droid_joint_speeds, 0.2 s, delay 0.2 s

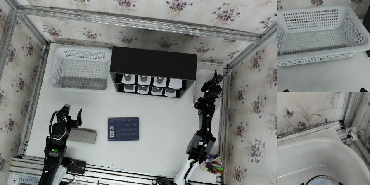R joints -11 139 99 7 6 3, 634 -431 58, 82 -24 -53, -28 -96 0, 34. L joints 0 43 30 -11 1 0, 297 301 195, 91 0 -42, 0 -100 0, 74. Camera 157 -62 1481, 22 4 -97, 20 -98 1

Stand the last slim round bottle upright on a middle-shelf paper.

[0.01, -0.49, -0.53, 0.03, -0.30, -0.16, 0.68, 0.00, 0.00, 0.00, 0.00, 0.00, 0.00, 0.22]
